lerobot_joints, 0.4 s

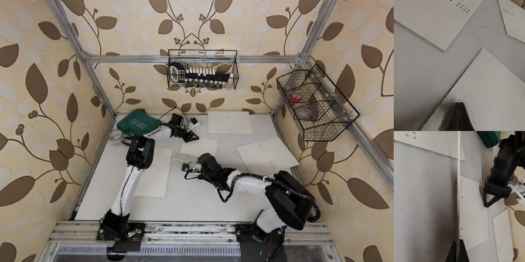R joints 48 85 39 7 15 -50, 294 -38 98, 68 39 -62, 71 -16 69, 2. L joints -22 151 121 -25 47 19, 517 -28 17, 10 -82 -57, -86 -36 37, 0. Camera -142 -38 884, 64 1 -77, 1 -100 -1
{"right_j1.pos": 48.0, "right_j2.pos": 84.8, "right_j3.pos": 39.4, "right_j4.pos": 6.6, "right_j5.pos": 14.8, "right_j6.pos": -50.0, "right_grip.pos": 2, "left_j1.pos": -21.8, "left_j2.pos": 151.2, "left_j3.pos": 121.3, "left_j4.pos": -25.5, "left_j5.pos": 46.6, "left_j6.pos": 18.8, "left_grip.pos": 0}

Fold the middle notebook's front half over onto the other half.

{"right_j1.pos": 38.6, "right_j2.pos": 88.8, "right_j3.pos": 56.6, "right_j4.pos": -21.5, "right_j5.pos": -4.6, "right_j6.pos": -45.9, "right_grip.pos": 0, "left_j1.pos": -21.7, "left_j2.pos": 151.5, "left_j3.pos": 120.9, "left_j4.pos": -27.8, "left_j5.pos": 46.8, "left_j6.pos": 18.7, "left_grip.pos": 0}
